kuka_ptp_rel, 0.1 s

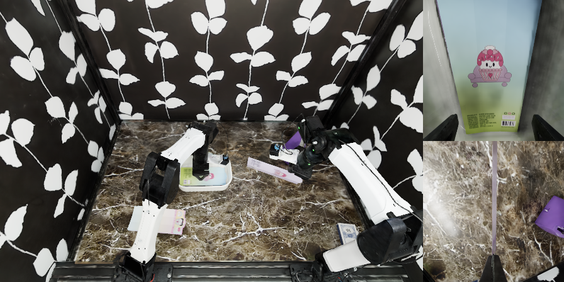R joints 14 87 88 -78 -5 -53, 296 -216 212, 20 15 -97, 91 -41 12, 0. L joints -25 130 114 -76 -2 63, 388 117 64, -4 3 -100, -100 -2 4, 79. Camera -119 87 878, 64 -2 -77, -1 -100 2

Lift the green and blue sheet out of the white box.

L: PTP_REL {A1 0.00, A2 -0.14, A3 -0.19, A4 0.15, A5 -0.03, A6 0.00}
L: GRIP(78.1)
